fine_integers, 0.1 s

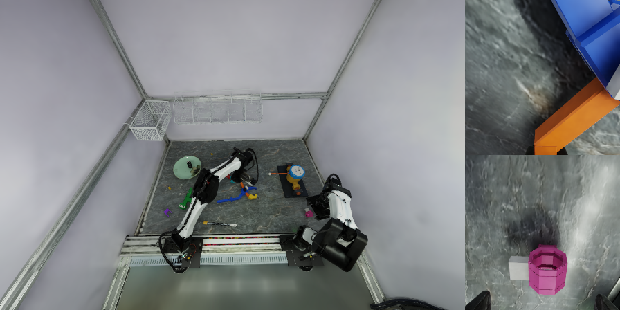R 139 -396 71, 0 0 -100, -98 -20 0, 70. L 358 1 25, 1 1 -100, -87 50 0, 12. Camera -108 38 889, 62 0 -78, -2 -100 -1
13866,-39573,7128,24350,-19824,-11,7043,35820,63,2546,-15699,27088,57,1155

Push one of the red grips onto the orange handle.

13883,-39579,7135,24352,-19821,-15,7108,35339,828,2363,-16852,26653,283,0
